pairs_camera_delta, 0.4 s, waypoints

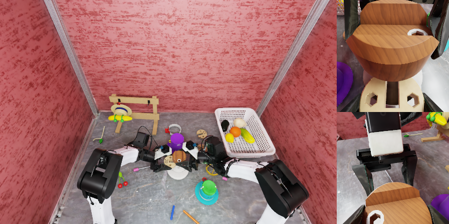R 57 225 835, -93 8 35, 21 -69 69, 68. L 3 258 871, 87 34 34, 0 71 -70, 65. Camera 888, 2 -69 -72

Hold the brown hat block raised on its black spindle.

R: position x=+0 y=+0 z=+0 rotation rx=+0.0 ry=+0.0 rz=-0.1 grip=-5 | L: position x=+6 y=-2 z=-2 rotation rx=-0.1 ry=-0.3 rz=+0.4 grip=-12
